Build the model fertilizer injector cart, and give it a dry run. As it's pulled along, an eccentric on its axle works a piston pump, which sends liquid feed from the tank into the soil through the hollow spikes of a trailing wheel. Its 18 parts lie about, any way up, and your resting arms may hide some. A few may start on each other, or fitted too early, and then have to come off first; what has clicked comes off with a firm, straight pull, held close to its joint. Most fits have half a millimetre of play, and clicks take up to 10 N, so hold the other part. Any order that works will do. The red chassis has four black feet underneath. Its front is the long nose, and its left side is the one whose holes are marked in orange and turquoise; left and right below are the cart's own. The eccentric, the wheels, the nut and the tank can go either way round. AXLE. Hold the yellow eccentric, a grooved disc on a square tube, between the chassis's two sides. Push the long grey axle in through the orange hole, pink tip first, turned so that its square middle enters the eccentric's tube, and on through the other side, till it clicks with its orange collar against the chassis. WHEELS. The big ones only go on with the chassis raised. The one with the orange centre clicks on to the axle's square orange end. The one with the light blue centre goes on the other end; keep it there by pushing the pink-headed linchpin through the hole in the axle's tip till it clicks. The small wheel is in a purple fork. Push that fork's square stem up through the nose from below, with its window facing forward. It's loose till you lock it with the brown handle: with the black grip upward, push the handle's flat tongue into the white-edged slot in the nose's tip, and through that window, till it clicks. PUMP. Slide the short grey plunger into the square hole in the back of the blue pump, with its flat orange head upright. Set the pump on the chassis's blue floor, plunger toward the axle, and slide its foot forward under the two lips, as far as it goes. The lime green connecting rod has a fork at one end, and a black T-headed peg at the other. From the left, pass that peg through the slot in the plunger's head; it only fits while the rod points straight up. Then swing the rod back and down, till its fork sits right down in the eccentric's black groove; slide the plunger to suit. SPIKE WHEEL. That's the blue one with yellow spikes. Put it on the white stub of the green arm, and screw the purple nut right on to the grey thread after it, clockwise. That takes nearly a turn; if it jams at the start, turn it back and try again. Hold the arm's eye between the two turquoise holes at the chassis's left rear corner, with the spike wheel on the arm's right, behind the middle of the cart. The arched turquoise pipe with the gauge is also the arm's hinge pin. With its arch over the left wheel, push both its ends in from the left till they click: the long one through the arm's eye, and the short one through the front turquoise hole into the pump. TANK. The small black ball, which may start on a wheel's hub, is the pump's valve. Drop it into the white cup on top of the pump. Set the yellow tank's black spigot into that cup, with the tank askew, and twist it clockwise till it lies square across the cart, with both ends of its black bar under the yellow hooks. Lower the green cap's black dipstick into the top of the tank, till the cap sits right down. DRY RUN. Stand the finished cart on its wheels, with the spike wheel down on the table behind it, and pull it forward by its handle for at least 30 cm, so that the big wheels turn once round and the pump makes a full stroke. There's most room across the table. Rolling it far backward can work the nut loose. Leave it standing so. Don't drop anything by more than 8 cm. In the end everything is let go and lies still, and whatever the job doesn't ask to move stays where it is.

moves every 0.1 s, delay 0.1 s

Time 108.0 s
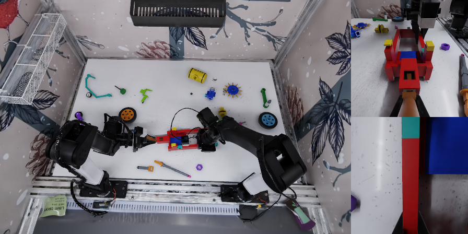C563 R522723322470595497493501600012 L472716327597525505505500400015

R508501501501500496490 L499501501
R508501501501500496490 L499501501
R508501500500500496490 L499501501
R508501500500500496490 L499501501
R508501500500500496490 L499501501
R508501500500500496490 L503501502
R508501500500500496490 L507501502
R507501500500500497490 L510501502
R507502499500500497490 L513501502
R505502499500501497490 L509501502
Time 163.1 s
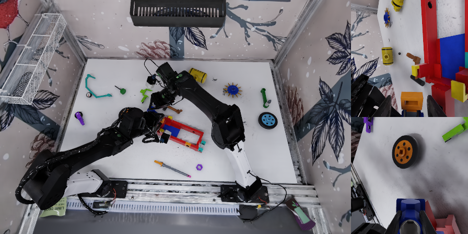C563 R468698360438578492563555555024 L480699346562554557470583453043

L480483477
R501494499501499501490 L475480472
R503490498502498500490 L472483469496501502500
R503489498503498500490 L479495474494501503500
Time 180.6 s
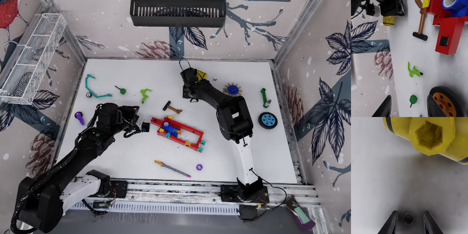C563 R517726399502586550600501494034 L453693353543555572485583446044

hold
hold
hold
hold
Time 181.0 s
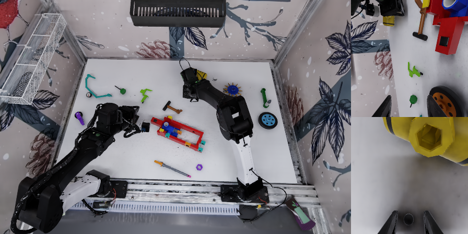C563 R517726399502586550600501495034 L453693353543555572485583446044

R499500500499499500466
R499500500499500500466
R499500499499500500487
R501502497499500499490
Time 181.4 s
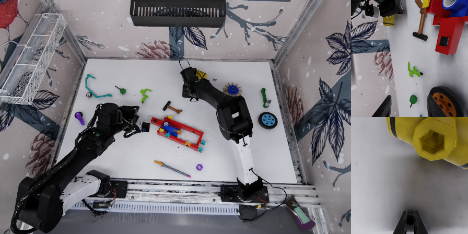C563 R516726400501586551600502495010 L453693353543555572485583446044

R501502497499500499490
R501502497499500499490
R501502497
R501502497
R501501498
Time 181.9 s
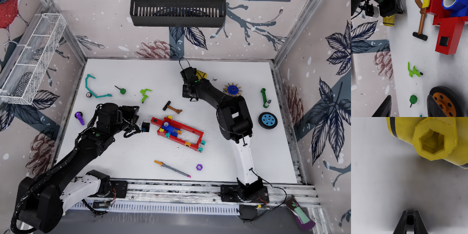C563 R517726400501586550600501495010 L453693353543555572485583446044

R501501498
R502501499
R502501499
R501501499
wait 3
R501495500 L499495501
R501490500 L498491501
R498479497499501501490 L495484502500499500500
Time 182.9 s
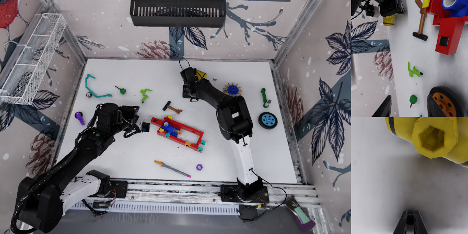C563 R517726400502587550600501495010 L453693353543555572485583446044

R495469493498502502490 L492477503501498500500
R487460486497504505490 L486483506501496499500
R478452482498506509490 L480495507500494500500
R475453481499505510490 L482505506498494500500
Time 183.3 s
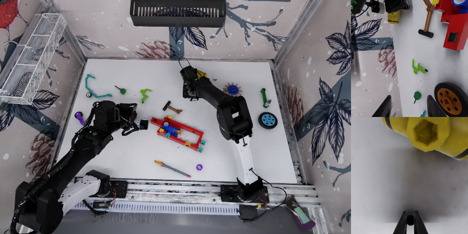C563 R516723396503589545600500492010 L450689355540553575488584447044

R471449478498506511490 L483510505498494500500
R472448476497507512490 L482514505498494500500
R473448475497509512490 L479518507498493500500
R473451468495509513490 L485514506499495500500
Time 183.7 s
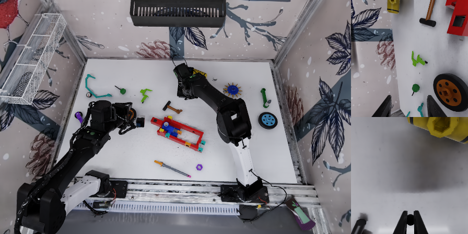C563 R508714390500591541599506487010 L444691356535554576491583445044

R473453465494510513490 L493507504
R474456464494511513490 L498502503
R474459461493512512490 L498501503
R475462458492512512490 L498502502
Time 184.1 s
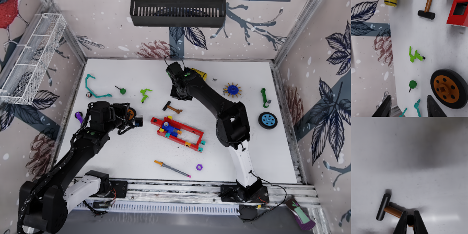C563 R500707381495594535597513477010 L443693357534554577492583445044

R476464458492512512490 L498503501
R478468456491513511490 L498503501
R480470455491514511490 L498503500
R481473455491515510490
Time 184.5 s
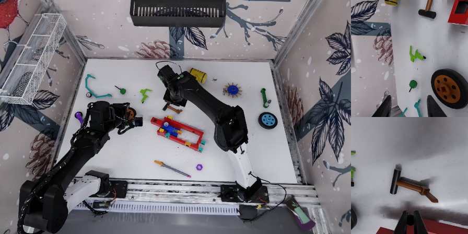C563 R493703369493596527593517466010 L442693357533554577492583445044

R482478453491515510490
R485484453490515509490
R489489457490513507490
R492492463491512506490
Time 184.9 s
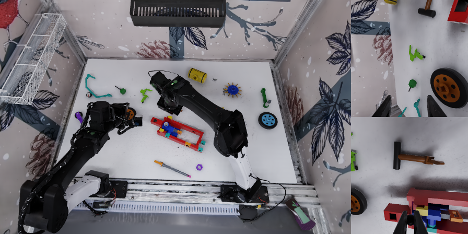C563 R487701356490598519587519454010 L442693357533554577492583445044

R493493469493511505490
R495492473494510505490
R495489480497507505490
R496490487498505505490
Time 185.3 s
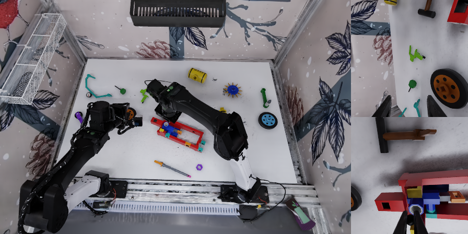C563 R485704349490599513582515445010 L442693357534554577492583445044

R496491492500503505490
R495493495501502505490
R495494495501501505490
R494493496501501505490
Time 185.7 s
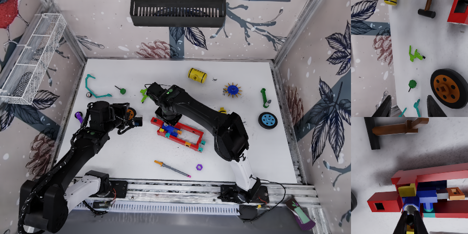C563 R486707347491599512581514443010 L442693357534554577492583445044

R494492496501501505490
R494491496502501505490
R494489496501501505490
R494486496501500505490
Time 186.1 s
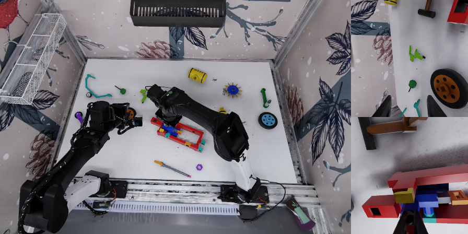C563 R486710347491599512580514442010 L442693357534554577492583445044

R494483497502500505490
R494483497502500505490
R495483497502500505490
R495484496501500504490
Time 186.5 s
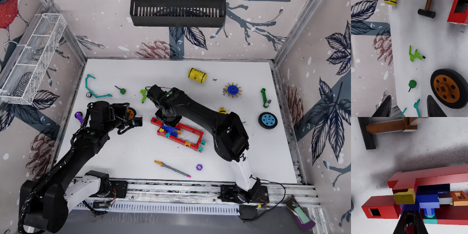C563 R485709347490599512580516442010 L442693357534554577492583445044

R496486496501500504490
R497492498
R499497499
hold
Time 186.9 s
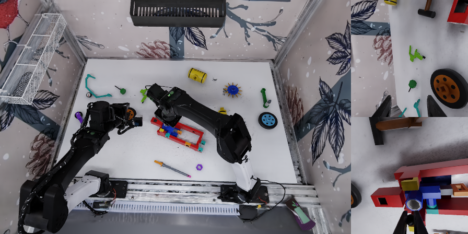C563 R484705346486598514580519443010 L442693357534554577492583445044

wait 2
R501504501
R501507501
R501507501
R501508501
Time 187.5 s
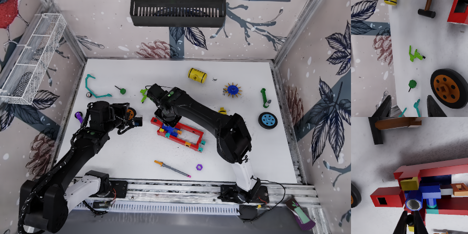C563 R484706346486598513580519443010 L442693357534554577492583445044

R500509502
R500511501
R500508501
R500506502
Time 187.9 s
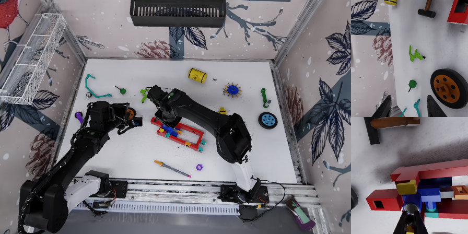C563 R484708346486598513580519443010 L442693357534554577492583445044

R500504502
R501504501
R501504501
R501504501
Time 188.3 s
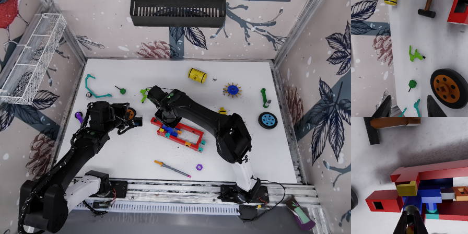C563 R484709346486598513580519443010 L442693357534554577492583445044

R501502501
R501502501
R501502501
R501502501
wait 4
R500501500500500500522
R500501500500500500522
R500501500500500500518
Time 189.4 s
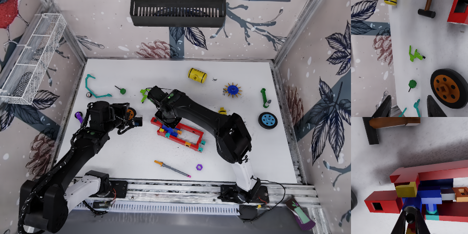C563 R484709346486598513580519443031 L442693357534554577492583445044

hold
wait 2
R501495499 L502502497497502499500
R502489498 L504504493495503498500
R503478497 L510509484490506495500
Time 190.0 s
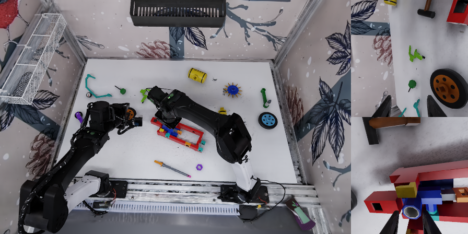C563 R484709346486598513580519443031 L442694357534555576492582444044

R505466496 L515511477487509493500
R510463499502494501500 L519513470483512491500
R516466501502489500500 L521514466481513489500
R524475503503482499500 L522515463479514488496
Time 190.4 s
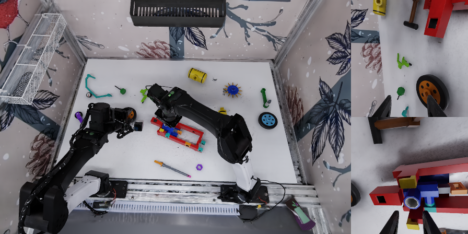C563 R486703345486598513582519446031 L446699349544564563490573433044

R528482507503477499500 L523513462478515487500
R530488508504473499500 L524513461478515487495
R529491507504471498500 L525513461478516487500
R526492507505469499500 L525513461478516487500
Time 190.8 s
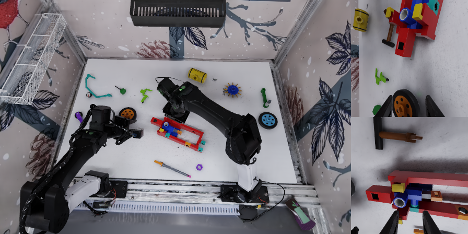C563 R496700348486598512591518463031 L451705338557570543488559420039

R523491508505468500500 L525512460478516487500
R523491508505468500505 L525512460478516487500
R523490509506468501505 L525511459477517487500
R523491509506468501500 L525512457477517487495
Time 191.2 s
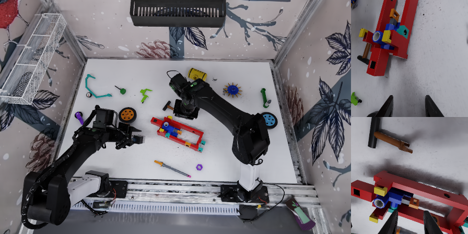C563 R505700351485598510598516489036 L456711328568571519482541411039

R523491509506468501500 L525512456477517487495
R522492509506468501500 L525510456477517486495
R522494508506468500500 L524512455476516486500
R523495508506467500500 L523511454477515486500
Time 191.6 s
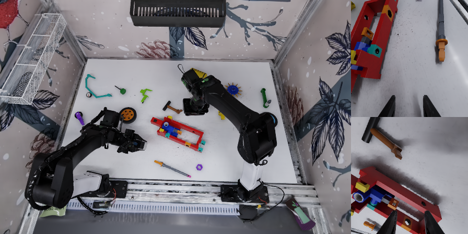C563 R514700354483598508598515516036 L462716318575566494471524407033

R523495508506467501500 L522509456478515487500
R523496508505468501500 L515503468484510489500
R523496507505468501500 L510497480490506492500
R522497507505467501500 L506493488494503494500
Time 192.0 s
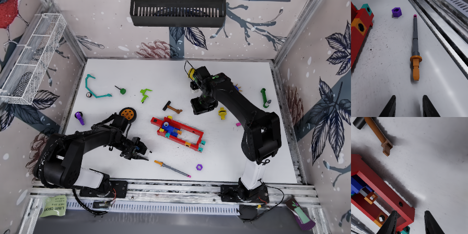C563 R523701357482598507590513543036 L466720309578558476463512408033

R522499506505467501500 L504494490495502496500
R522501506504467500500 L504495490495502497500
R522503505504468500500 L503496490495502497500
R522506505503468500500 L502497491495502498500
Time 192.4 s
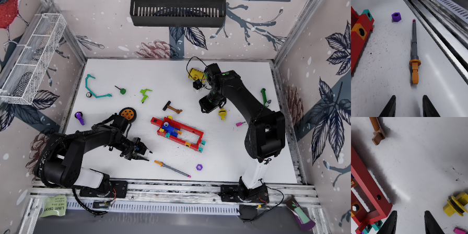C563 R532702361482598507574509566036 L466719308579555475462512408033

R523509504502468500500 L501498493496501499500
R523512504501468499500 L500499496
R523515504500467499500 L500500498
R522517504500467499500
